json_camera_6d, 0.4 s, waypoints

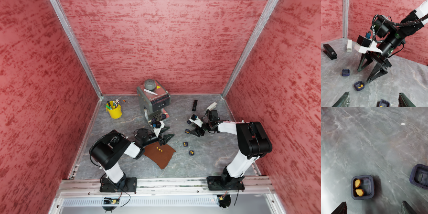R 234 161 948, -62 23 75, 45 -68 58, 56. L 59 151 794, 92 -28 28, 39 58 -71, 54. Camera 870, 1 -64 -77
{"right": {"position": [0.234, 0.161, 0.948], "rotation": [-0.646, -0.693, -0.319, 0.446, -0.683, 0.578], "gripper": 0.056}, "left": {"position": [0.059, 0.151, 0.794], "rotation": [-0.036, -0.762, -0.647, 0.394, 0.584, -0.710], "gripper": 0.054}}

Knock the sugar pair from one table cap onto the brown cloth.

{"right": {"position": [0.230, 0.169, 0.933], "rotation": [-0.651, -0.664, -0.369, 0.372, -0.702, 0.607], "gripper": 0.057}, "left": {"position": [0.059, 0.151, 0.794], "rotation": [-0.036, -0.762, -0.647, 0.395, 0.583, -0.710], "gripper": 0.054}}
